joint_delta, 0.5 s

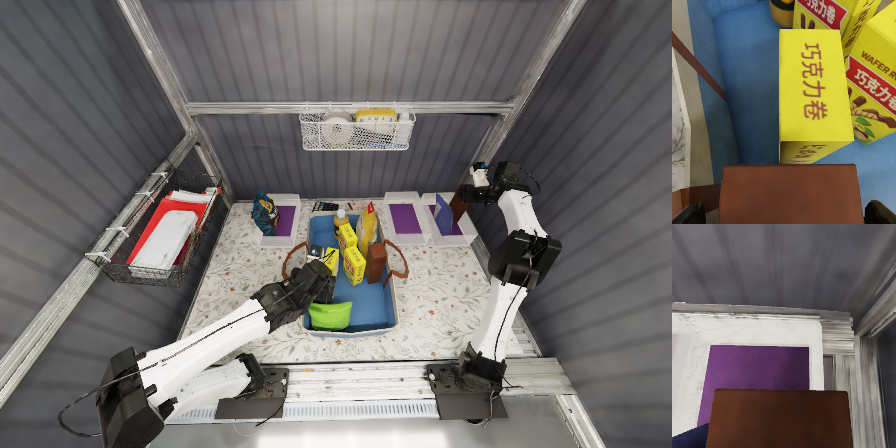R joints -21 136 131 -41 -17 -16, 600 -478 178, 72 4 -69, 4 -100 -2, 42. L joints -49 66 46 -30 -25 -25, 256 116 163, 68 -18 -71, -25 -97 0, 77. Camera -50 61 797, 63 -1 -77, -2 -100 -1

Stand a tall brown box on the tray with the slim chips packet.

R503504497498504500492 L501501497506500503499
